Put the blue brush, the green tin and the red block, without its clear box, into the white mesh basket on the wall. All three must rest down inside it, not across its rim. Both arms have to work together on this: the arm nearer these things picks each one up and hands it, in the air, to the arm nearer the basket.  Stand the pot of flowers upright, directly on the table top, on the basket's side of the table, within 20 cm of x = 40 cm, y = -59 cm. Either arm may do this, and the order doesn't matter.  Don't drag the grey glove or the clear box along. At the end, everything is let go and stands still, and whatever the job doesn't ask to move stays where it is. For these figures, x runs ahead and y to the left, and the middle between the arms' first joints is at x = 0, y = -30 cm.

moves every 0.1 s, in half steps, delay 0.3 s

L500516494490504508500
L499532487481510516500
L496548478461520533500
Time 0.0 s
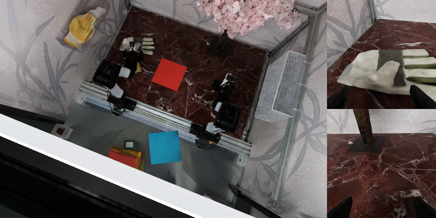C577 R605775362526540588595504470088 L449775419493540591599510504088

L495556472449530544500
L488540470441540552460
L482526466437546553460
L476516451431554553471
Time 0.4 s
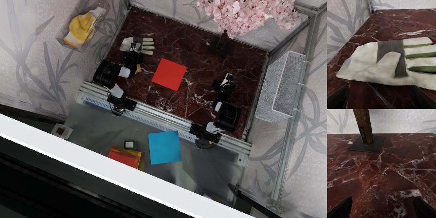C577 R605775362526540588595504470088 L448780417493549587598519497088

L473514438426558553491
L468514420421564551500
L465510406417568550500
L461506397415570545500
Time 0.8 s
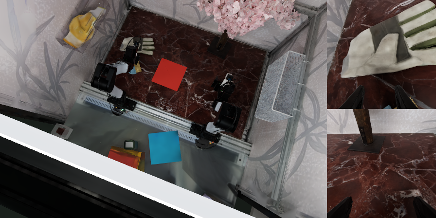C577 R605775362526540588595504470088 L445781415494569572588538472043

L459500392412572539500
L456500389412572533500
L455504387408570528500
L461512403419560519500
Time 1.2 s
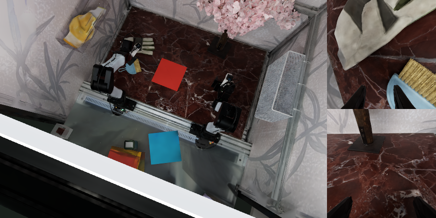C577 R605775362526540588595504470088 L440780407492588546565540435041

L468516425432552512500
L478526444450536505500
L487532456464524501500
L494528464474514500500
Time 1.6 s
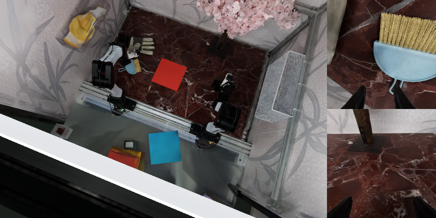C577 R605775362526540588595504470088 L433780397487598515537519409041

L497522467480508499500
L498516468482504498500
L499512470484502498500
L498508473486500497500
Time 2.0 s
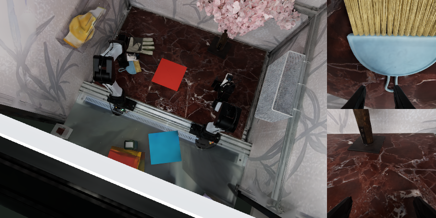C577 R605775362526540588595504470088 L430784394485599502526506404041

L498506473488500498500
L499506475488500498500
L500506474488500498500
L499504477488500498500
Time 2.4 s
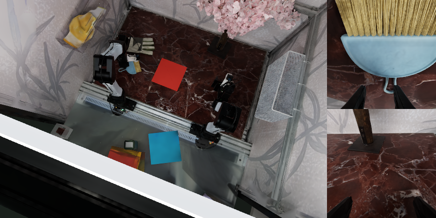C577 R605775362526540588595504470088 L430785393485599501525505403041

L501504480490500497500
L500504485493500499500
L501502491
hold
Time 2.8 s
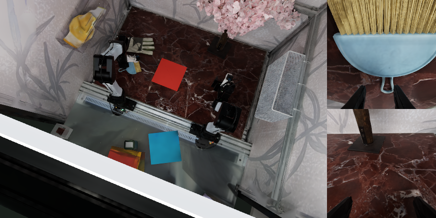C577 R605775362526540588595504470088 L430786391486599498525502403041

hold
hold
hold
hold
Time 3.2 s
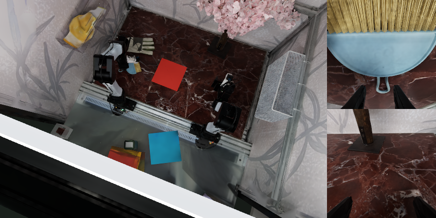C577 R605775362526540588595504470088 L430786389486599495525499403041

L501502504503496501500
L501506504504492500500
L501512502504492500500
L501516502504492500500
L502514506506494500500
L502514510506494500500
L503516512506496500500
L503516512506496500500
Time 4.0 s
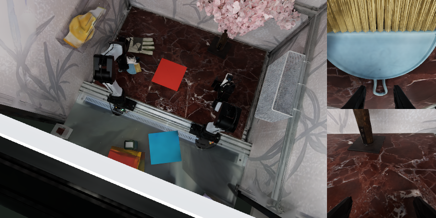C577 R605775362526540588595504470088 L430787388486599494527498404041

L502518510506496500500
L502518510506496500500
L502516510506496500500
L501514508
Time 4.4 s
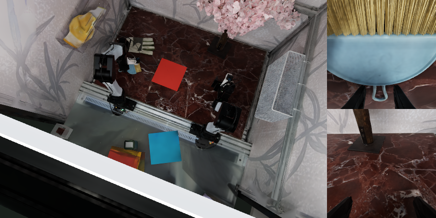C577 R605775362526540588595504470088 L430790388486599494527498404041

L500500500500500500500
hold
L500498500
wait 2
L500496500
L500496500500500500460
L500496500500500500460
L500496500500500500478
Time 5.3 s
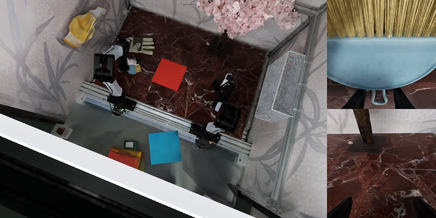C577 R605775362526540588595504470088 L430791388486599495527498404040

L501498502500500500479
L501498502500500500479
hold
hold
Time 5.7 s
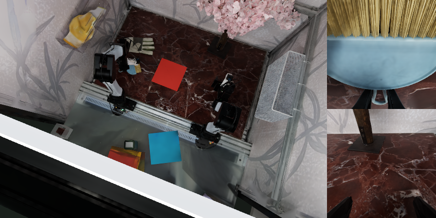C577 R605775362526540588595504470088 L430791388486599494527498404022

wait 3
L500498504
L500498504
L500498504
L500498504
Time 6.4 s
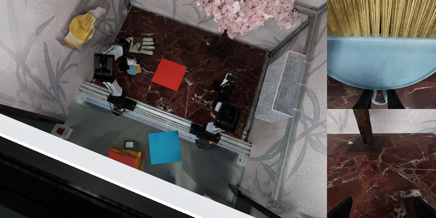C577 R605775362526540588595504470088 L430791387486599493527497404022

L500500504
L500500504
L500500504
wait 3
R495506498493496492500 L499496496500500500490
R487512494486492486500 L498492490496500501490
R459506499476476467500 L502474482493496499490
R432492503471462449500 L506456476490492497490
R400464510473446431500 L530438473492476490490
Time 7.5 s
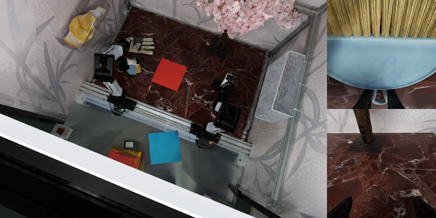C577 R605775362526540588596503471088 L430790387486599494527498404022

R384448512474436420500 L554426468493462481490
R373440505476430413460 L590424456490448474490
R372442497476428408460 L620428444485440467490
R373444484477428406462 L639430432477434464490
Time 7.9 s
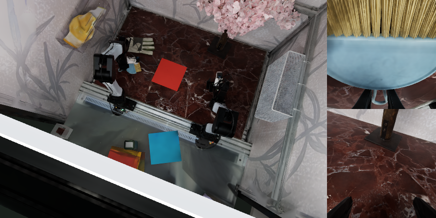C577 R594774362517545587598483489088 L431787387487599491530495405022

R376444474481428404483 L643430428472430462490
R377444463485428403491 L644426430467428461490
R381442455489428403500 L643424432465428462490
R386440446494428403500 L643418432462428464490
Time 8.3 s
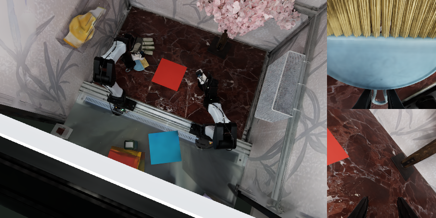C577 R570761365500546589578444528041 L446776383502599487548488413022

R390438440497426406500 L641414433459430462490
R394440435502426407500 L639406434455434464490
R397442431506424407500 L638402436451438464490
R401450430509426410500 L635398438449444464490
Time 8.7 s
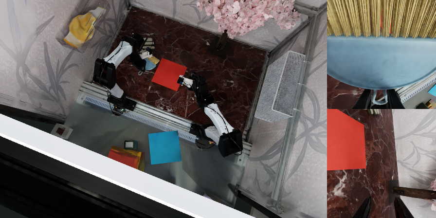C577 R546749360484550585529420552033 L467767375524595479568468433022

R404458433511428414500 L631398439450450466490
R416476445510440427500 L608406446458462470490
R427486456508450439500 L591414453465474473490
R457496474505468459500 L560434467477482479490
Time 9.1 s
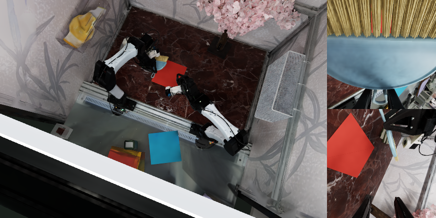C577 R522734348468554578466417544033 L490753365546583469576445465022

R477498485504482473500 L541450477487490484490
R498500494502492484500 L523466487493494488490
R500498496503498490500 L516470491497498488490
R502496499501500493500 L512472493500500489490
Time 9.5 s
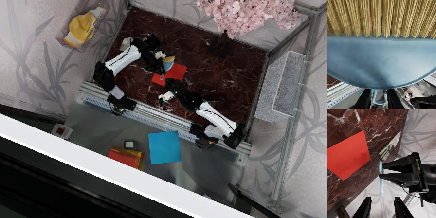C577 R509731342463560571436428527033 L502745359557574463574435485022

R502496499 L512474493502500488490
R502496499 L510476492502500488490
R502496499 L510478492503502490490
R502496499 L508482493501502491490
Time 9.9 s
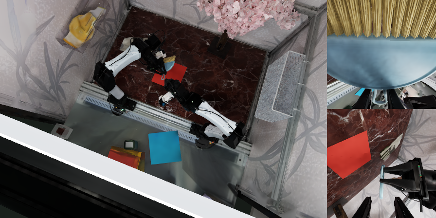C577 R509732341463561570433431526032 L503744358558572463574434488022

L505488496
L504494499
L502496499
hold
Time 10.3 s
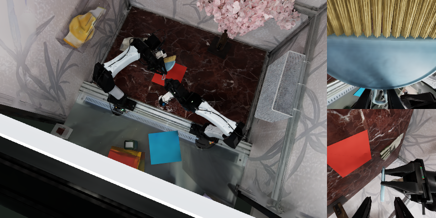C577 R509731341464562570432431525032 L504742357560571463572432488022

hold
hold
hold
R490496508503498503500
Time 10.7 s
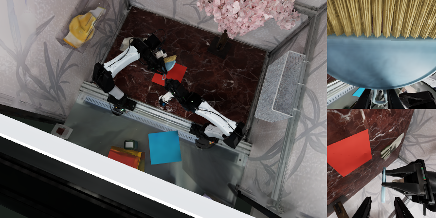C577 R509731341465562570431432526032 L505741357561570463571431488022

R484494515505496507500
R478504532507496506500
R478510541506496509500
R480514540505498507500
R484518536502498506500
R487518527
R490520523
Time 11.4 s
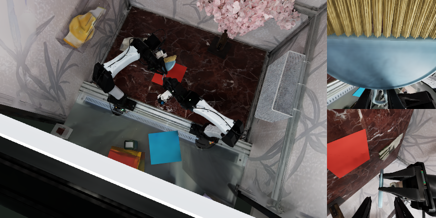C577 R506733345464561571431432524032 L505741357561570463571431488022

R493520520501500504500
R494522517
R495522515
R499522513498500501500
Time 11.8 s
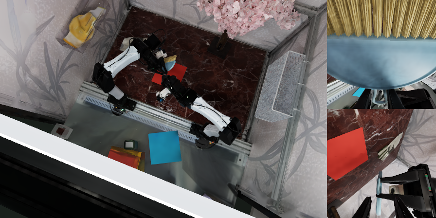C577 R505734348464560571431431523032 L505741357561570463571431488022

R501524514496502500500
R503522512
R502518510
R502508506
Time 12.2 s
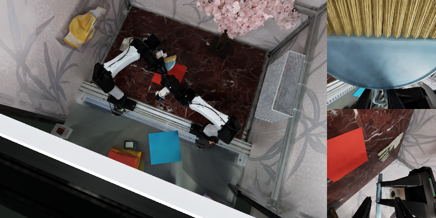C577 R504737350464560571431432523032 L505741357561570463571431488022

R502506506
R502506506
R502506506500500504467
R501506504500500504468
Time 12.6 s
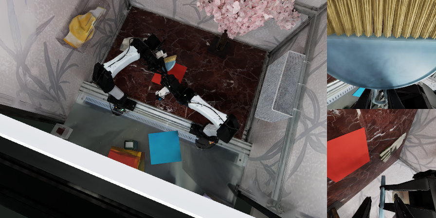C577 R504738351466562571430433525032 L505741357561570463571431488022

R500506500499498503487
hold
hold
hold
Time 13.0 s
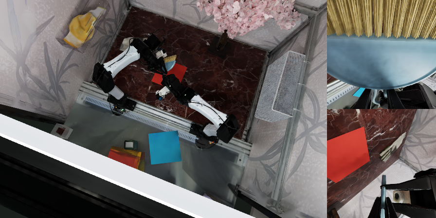C577 R504739352465561571431432525003 L505741357561570463571431488022

hold
hold
hold
hold
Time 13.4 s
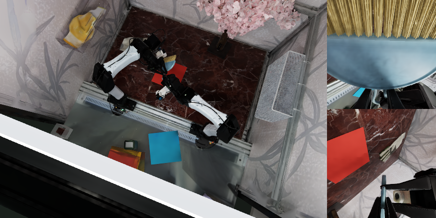C577 R504739352464561571432431525003 L504741358561570464572431488022

L501498497499502498522
L502498499499502498522
L502498499499502498518
R503496501 L499504503
R503494503 L497508503
R503494503 L497508503
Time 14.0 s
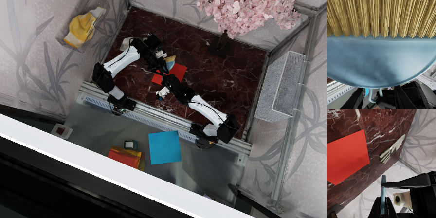C577 R504740351463562569432431524003 L505740357562569462570430488042

R503494503 L487506499500500506500
R503496501 L478502494499504507500
R512500497496506501498 L460488501503508507500
R521502494491510504498 L443474508509512505500
R553488492482524514498 L423462513528518500500
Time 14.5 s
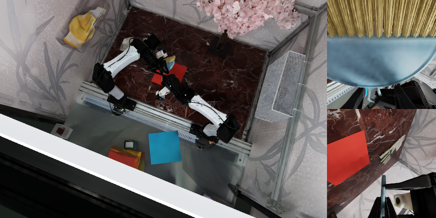C577 R504740351463562569431431524003 L505740357562569462570430487042

R583472493475536525498 L406464507542526498500
R618434498475552540498 L396474472557538497540
R632406501480558551498 L393482443568548497540
R637386503487562559498 L404496411566560499526
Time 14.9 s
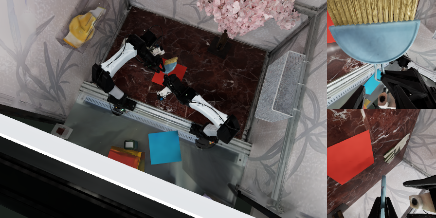C577 R508741351467565568434432532003 L498735359561570464568430477042

R636386500490564560498 L415516396560566504506
R632390497492562561498 L434528389552574505500
R630392496495562562498 L443534389546578503500
R630392491502562564498 L451534394539580502500
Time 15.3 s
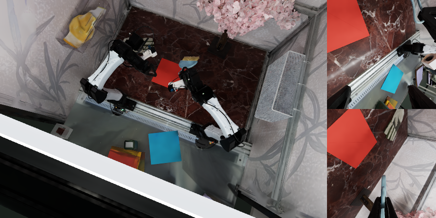C577 R532725354476562575466423553003 L484727349560576475552439440086

R629390487506562564498 L459534398535582501500
R629390483513562566498 L468536403529582503500
R628386481518562566498 L474540409526582505500
R629390479521560565498 L483542414523582504500
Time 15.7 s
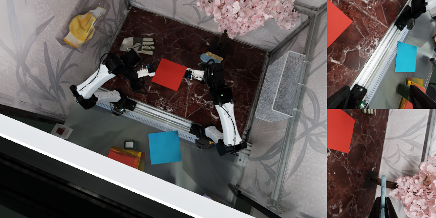C577 R557706355489555583510417555003 L476728328551580468515456412087

R630392480526560565498 L490542416522582502500
R632402480530558564498 L497542411523582497500
R632408480532556565498 L501546405522582496500
R637410476539554564498 L500548397523580489500
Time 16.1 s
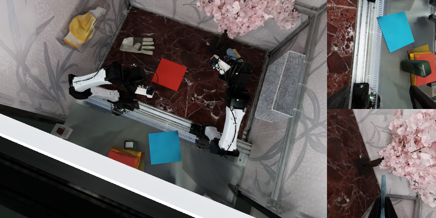C577 R579688352506544589547420537003 L471731311535583456473464411087

R638410473544552562498 L497546391523580482500
R642420473547548565498 L489544386520576470500
R643426475553544567498 L483540382515574462500
R652444482556538570498 L469538385506568457500
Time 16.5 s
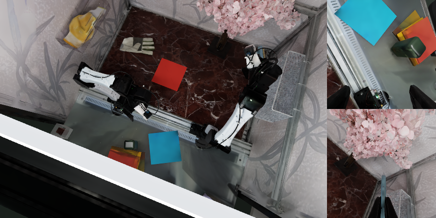C577 R609670347533532589577436494003 L466736290507587452426472439087

R655460488556532570498 L463542392500560457500
R642480495550522562498 L466546421499544466500
R629494500544516551498 L475548443499530475500
R581504504531506535498 L494544468502512484500
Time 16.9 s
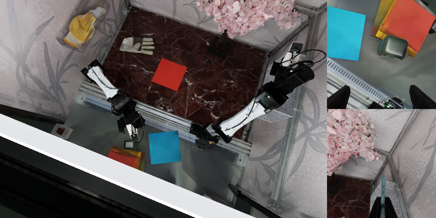C577 R637658340552523582584466457003 L457741270498589454403487479087

R548496507522500522498 L507538484504502490500
R514484509516496507498 L513526490503496492500
R501478508513496501498 L516522496504494494500
R499486507509496501498 L514520497504494494500
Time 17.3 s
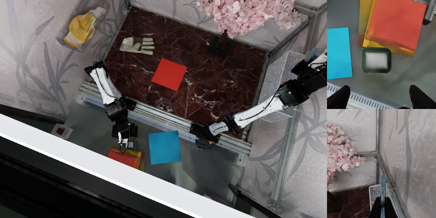C577 R658660338557523579582496442003 L449746262497589454400496499087

R498486505506496500498 L513520499505494496500
R498484505506496498498 L513520499505496496500
R498486505506496498498 L513520501505494496500
R504496505 L511518500505496496500
